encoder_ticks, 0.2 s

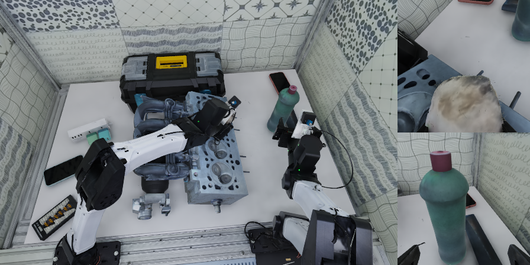R joints -17 61 13 39 0 0, 331 -400 163, 95 -28 -17, -28 -96 0, 87. L joints -55 125 101 -15 -17 10, 390 -160 134, 65 -44 -62, -72 -63 -29, 55. Camera -90 -45 826, 53 -3 -85, -8 -100 -1
1855,2745,2200,2491,2049,2053,87,1418,3469,3200,1872,1857,2163,55

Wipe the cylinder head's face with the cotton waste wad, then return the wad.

1855,2745,2200,2491,2050,2053,88,1370,3429,3097,1834,1821,2109,50
